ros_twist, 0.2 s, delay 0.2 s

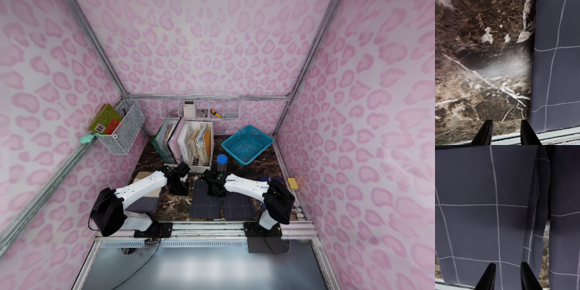R 173 -36 80, 11 17 -98, -6 -98 -18, 26. L 174 148 80, -5 -13 -99, -9 -99 13, 29. Camera -120 -58 884, 64 0 -76, -1 -100 -1

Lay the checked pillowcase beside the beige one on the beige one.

right_twist: {linear: {x: 0.000, y: -0.030, z: -0.003}, angular: {x: 0.00, y: 0.00, z: 0.00}}
right_gripper: {position: 0.026}
left_twist: {linear: {x: -0.001, y: -0.045, z: -0.008}, angular: {x: -0.01, y: -0.01, z: 0.00}}
left_gripper: {position: 0.029}
